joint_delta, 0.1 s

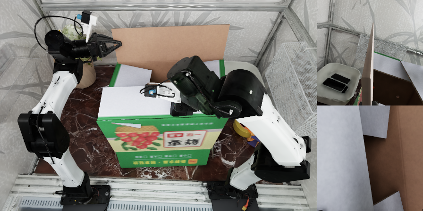R joints 63 88 127 -86 31 -40, 218 -70 434, 73 29 -62, 67 -14 73, 93. L joints -3 104 96 40 82 -47, 406 116 456, 6 -100 7, -96 -4 27, 6. Camera -143 -19 878, 56 1 -83, -3 -100 -3

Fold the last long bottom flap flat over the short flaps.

R501513500474487532501 L504495508513494515497
